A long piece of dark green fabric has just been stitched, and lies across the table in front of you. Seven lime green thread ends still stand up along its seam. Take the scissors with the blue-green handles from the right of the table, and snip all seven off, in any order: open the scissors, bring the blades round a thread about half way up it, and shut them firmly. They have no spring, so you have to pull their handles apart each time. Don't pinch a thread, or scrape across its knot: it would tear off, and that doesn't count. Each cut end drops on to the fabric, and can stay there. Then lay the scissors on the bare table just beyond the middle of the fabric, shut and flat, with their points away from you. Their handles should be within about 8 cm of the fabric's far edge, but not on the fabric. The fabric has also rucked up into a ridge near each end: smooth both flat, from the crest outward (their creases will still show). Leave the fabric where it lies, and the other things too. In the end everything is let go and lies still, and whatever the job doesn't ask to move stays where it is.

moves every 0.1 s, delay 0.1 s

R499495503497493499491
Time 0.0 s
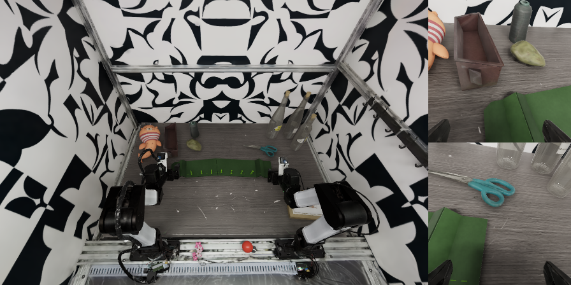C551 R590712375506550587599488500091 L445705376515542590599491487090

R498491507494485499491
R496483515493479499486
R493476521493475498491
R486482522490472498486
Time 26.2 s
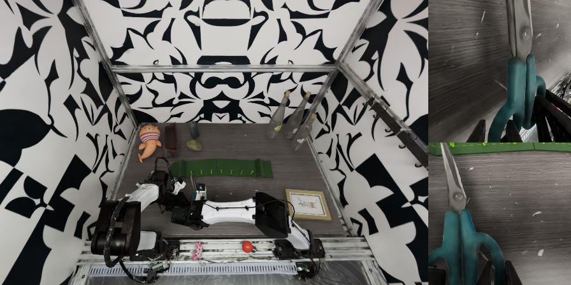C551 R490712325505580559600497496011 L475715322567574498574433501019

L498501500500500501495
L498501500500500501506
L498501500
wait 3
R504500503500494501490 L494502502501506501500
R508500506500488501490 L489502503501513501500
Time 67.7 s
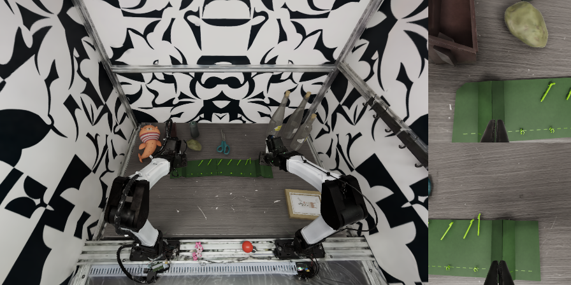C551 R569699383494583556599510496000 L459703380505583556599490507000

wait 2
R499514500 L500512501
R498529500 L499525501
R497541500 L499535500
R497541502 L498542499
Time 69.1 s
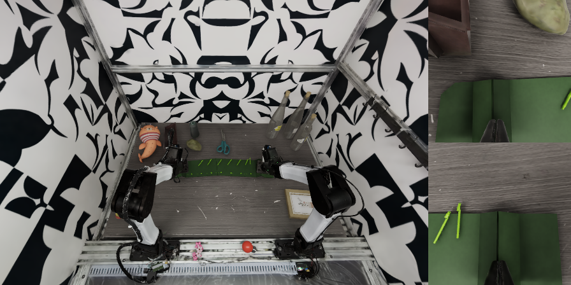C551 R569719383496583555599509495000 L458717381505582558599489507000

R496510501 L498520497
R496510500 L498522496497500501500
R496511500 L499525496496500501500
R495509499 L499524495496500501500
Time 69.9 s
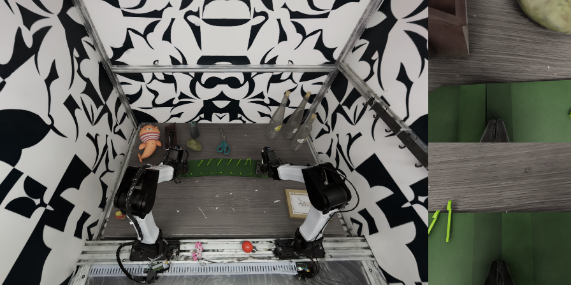C551 R569723383496583556599509495000 L458720382505581558599489507000

R496502499 L498517493496500501500
R496502499 L498515493496500500500
R497502499 L499510494497500500500
R497501499 L499507495
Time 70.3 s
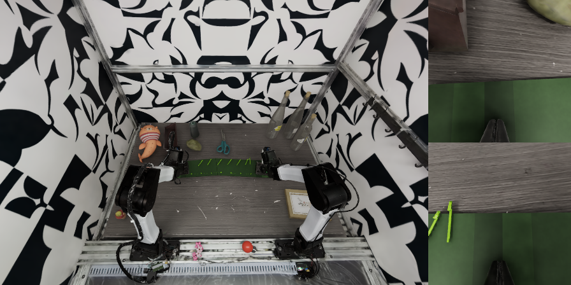C551 R569723383496583556599509494000 L458722381505582558599490507000

R497502499 L499507495
R501502499 L495504495
R505502499 L490500495
R512502498 L484501494
R517502497 L478501494
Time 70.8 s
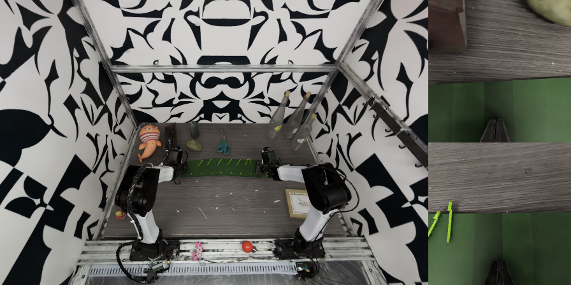C551 R569723383495582557599510495000 L458722381508582557599487505000

R524502497 L471501493498499502500
R530502496 L465501493498498504500
R537502495499501496500 L465501492498498504500
R540503494498502495500 L466501492497498504500
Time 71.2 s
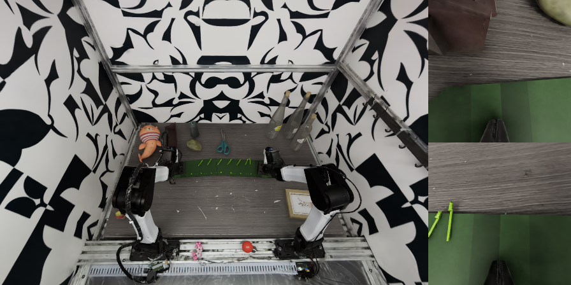C551 R574723384488581558599516498000 L451722381510581558599485504000

R535497494499502495500 L472495494499498504500
R528490496501502495500 L477489496501498504500
R520473499505502497500 L485472499506498503500
R512457504510501499500 L492455505511498501500
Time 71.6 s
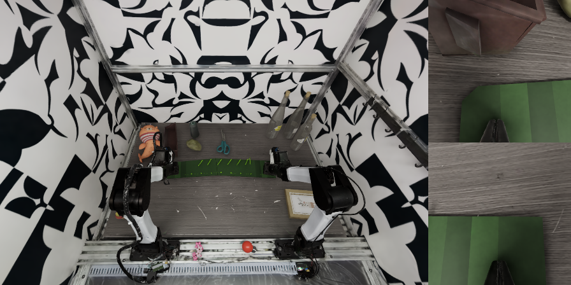C551 R580722383491581558599514496000 L445722380508581558599487506000

R506443508514500501500 L497441510515499500500
R504439509516500502500 L499436513518499499500
R504450506512500501540 L499445509515499499540
R505461503509500501540 L499455507512499498540
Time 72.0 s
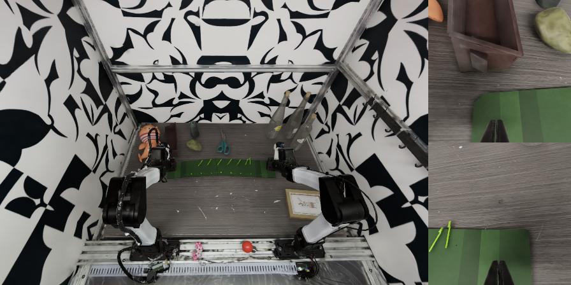C551 R580706386489571570599517498014 L445707382507572568599486504015

R505476501505500501531 L498469505508499499530
R505483501503500500506 L499479504506499499506
R504486501 L500483503504499499500
R504487501 L500484503504500499500
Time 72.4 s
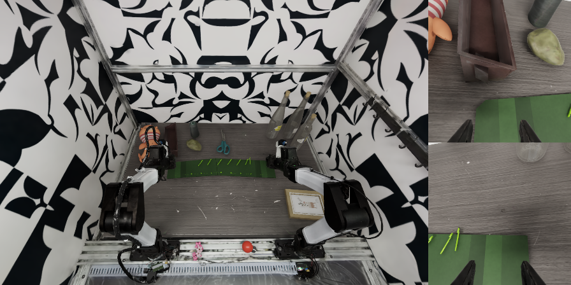C551 R580703386489570571598518498045 L444703383507570571599486504045

R504486502503500500500 L500484503504500499500
R504486502504500500500 L500483503504500499500
R503486503504500500500 L500485504504500499500
R502490502 L500488504503500499500
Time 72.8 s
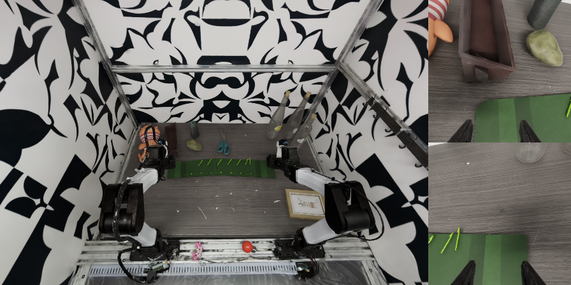C551 R581701386489569572598518498045 L444701382507569572599486504045

R501496502 L500493503
R501499502 L500495503
R500499501 L500496503
L500497502
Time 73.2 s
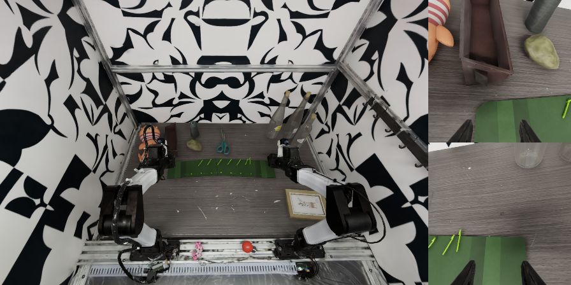C551 R581700386489568573598518498045 L444700383508568573599485503045

L500498501
hold
hold
hold
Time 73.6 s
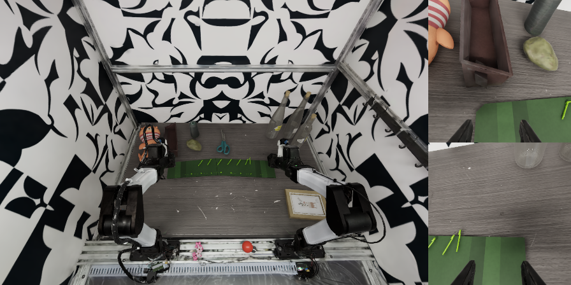C551 R581700386489568573598518498045 L444700383508568573599485503045

hold
hold
hold
hold
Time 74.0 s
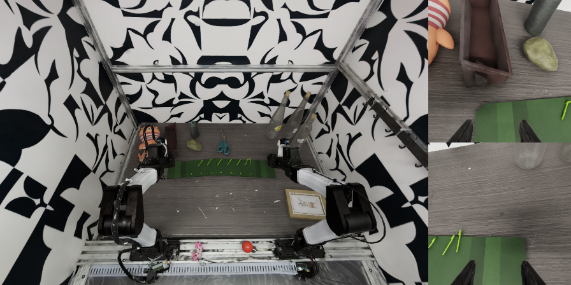C551 R581700386489568573598518498045 L444700383508568573599485503045

hold
hold
hold
hold
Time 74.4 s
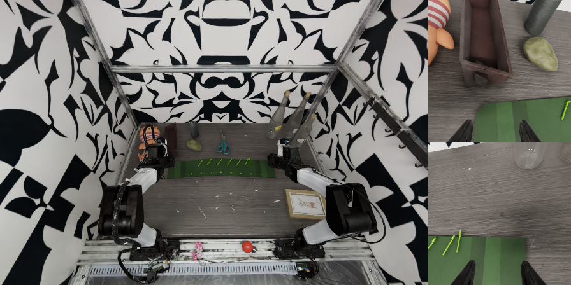C551 R581700386489568573598518498045 L444700383508568573599485503045

hold
hold
hold
hold
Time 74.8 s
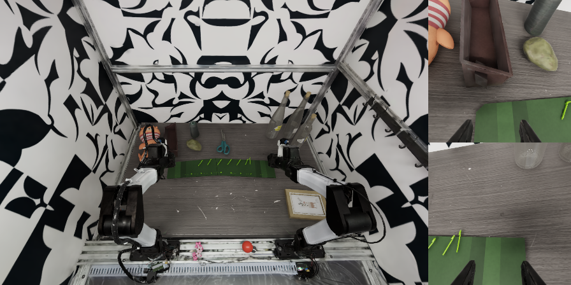C551 R581700386489568573598518498045 L444700383508568573599485503045

done
